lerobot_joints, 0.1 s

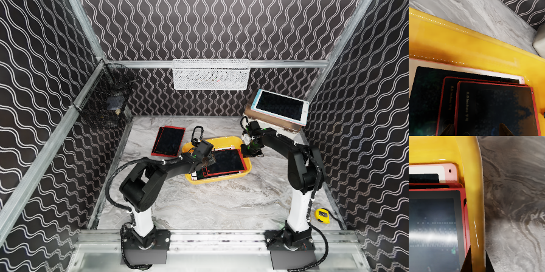R joints 16 116 85 -47 -7 8, 406 -166 48, 16 17 -97, 17 -97 -14, 7. L joints -38 105 61 -8 -6 -56, 372 40 64, 55 -29 -78, 20 -86 46, 56. Camera -119 58 882, 62 0 -78, 1 -100 0
{"right_j1.pos": 15.8, "right_j2.pos": 116.2, "right_j3.pos": 85.2, "right_j4.pos": -46.8, "right_j5.pos": -6.8, "right_j6.pos": 7.8, "right_grip.pos": 7, "left_j1.pos": -38.3, "left_j2.pos": 104.8, "left_j3.pos": 61.4, "left_j4.pos": -8.0, "left_j5.pos": -5.7, "left_j6.pos": -55.9, "left_grip.pos": 60}

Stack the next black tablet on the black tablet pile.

{"right_j1.pos": 15.9, "right_j2.pos": 116.9, "right_j3.pos": 85.8, "right_j4.pos": -48.1, "right_j5.pos": -8.7, "right_j6.pos": 8.8, "right_grip.pos": 0, "left_j1.pos": -38.0, "left_j2.pos": 100.6, "left_j3.pos": 59.6, "left_j4.pos": -4.1, "left_j5.pos": -3.1, "left_j6.pos": -56.5, "left_grip.pos": 59}
